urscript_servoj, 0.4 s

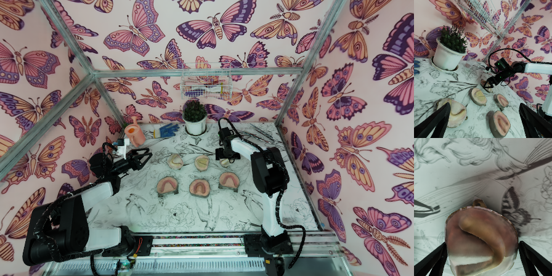R joints 20 121 88 -43 6 18, 431 -164 26, 25 0 -97, 2 -100 1, 95. L joints 15 83 31 48 70 -30, 347 235 217, 58 -81 -1, -66 -48 57, 95. Camera -49 -48 798, 64 0 -77, -1 -100 -1
servoj([0.3539, 2.1196, 1.5444, -0.7514, 0.0990, 0.3124]) # right
rq_move(1) # right
servoj([0.2696, 1.4419, 0.5326, 0.8341, 1.2164, -0.5277]) # left
rq_move(1) # left

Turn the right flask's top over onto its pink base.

servoj([0.3556, 2.1221, 1.5473, -0.7528, 0.0956, 0.3136]) # right
rq_move(95) # right
rq_move(0) # left
